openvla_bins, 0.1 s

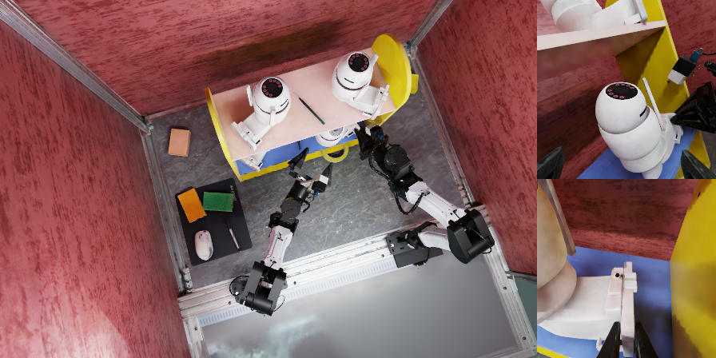R 313 -167 1167, -51 -77 39, 84 -54 5, 10. L 156 -63 1060, 49 -87 -6, 83 45 33, 91. Camera 1328, 0 -15 -99

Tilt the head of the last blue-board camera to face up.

129 128 130 128 127 128 0 128 128 128 128 128 128 255
